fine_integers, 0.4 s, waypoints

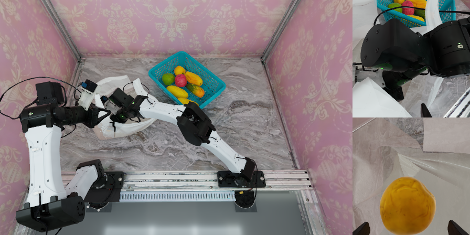R 258 275 63, 4 67 -75, 89 -37 -28, 83. L 196 237 262, 50 -56 -66, -57 -79 24, 20. Camera -164 -15 872, 48 -1 -88, -1 -100 1
25848,27517,6347,-21330,-12804,-5400,8255,19624,23703,26203,24226,-6382,9518,1967

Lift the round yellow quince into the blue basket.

25917,29167,4645,-20942,-12587,-5746,8377,19619,23694,26210,24213,-6374,9517,936
